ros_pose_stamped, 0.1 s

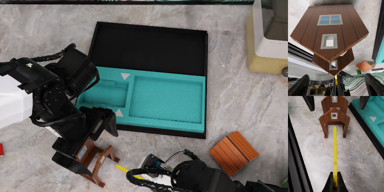R 126 -31 94, 33 64 -69, 89 -46 -1, 6. L 191 87 118, -19 -42 -89, 88 -48 3, 92. Camera -24 -11 731, 50 1 -87, 1 -100 -1
right_pose: {position: {x: 0.1256, y: -0.0306, z: 0.0944}, orientation: {x: -0.787, y: -0.475, z: -0.333, w: 0.208}}
right_gripper: {position: 0.0058}
left_pose: {position: {x: 0.1910, y: 0.0870, z: 0.1184}, orientation: {x: 0.837, y: 0.493, z: -0.195, w: 0.134}}
left_gripper: {position: 0.0918}

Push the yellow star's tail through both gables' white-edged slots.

right_pose: {position: {x: 0.1259, y: -0.0297, z: 0.0943}, orientation: {x: -0.790, y: -0.480, z: -0.327, w: 0.198}}
right_gripper: {position: 0.0000}
left_pose: {position: {x: 0.1886, y: 0.0878, z: 0.1166}, orientation: {x: 0.832, y: 0.500, z: -0.204, w: 0.125}}
left_gripper: {position: 0.0924}
